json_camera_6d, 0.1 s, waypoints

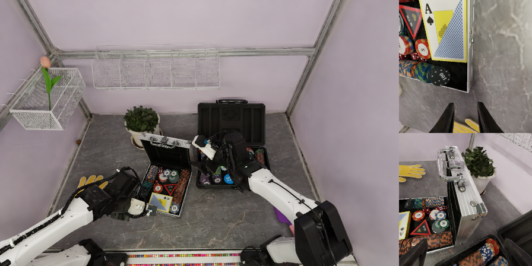R -4 74 811, -76 -13 64, 46 -80 38, 89. L -254 274 813, 8 34 93, -21 92 -32, 29. Camera 895, -1 -63 -77
{"right": {"position": [-0.004, 0.074, 0.811], "rotation": [-0.460, -0.581, -0.672, 0.458, -0.803, 0.380], "gripper": 0.089}, "left": {"position": [-0.254, 0.274, 0.813], "rotation": [0.975, 0.165, -0.149, -0.206, 0.924, -0.322], "gripper": 0.029}}

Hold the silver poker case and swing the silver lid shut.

{"right": {"position": [-0.007, 0.073, 0.808], "rotation": [-0.461, -0.571, -0.679, 0.452, -0.810, 0.374], "gripper": 0.089}, "left": {"position": [-0.254, 0.276, 0.812], "rotation": [0.975, 0.164, -0.151, -0.205, 0.925, -0.321], "gripper": 0.028}}
